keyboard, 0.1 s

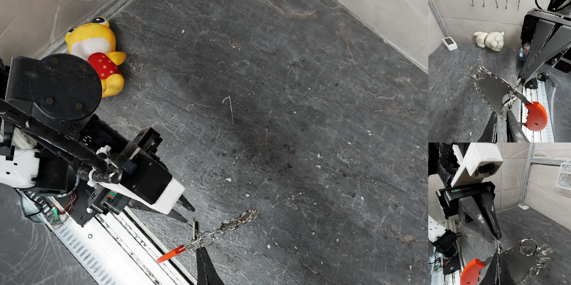R -10 396 -27, -27 15 95, 96 -1 27, 1. L -40 412 31, 75 42 -51, -56 -3 -83, 13. Camera 750, 0 97 26, 100 0 0

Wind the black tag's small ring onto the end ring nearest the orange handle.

R> x1 L> d1 f1
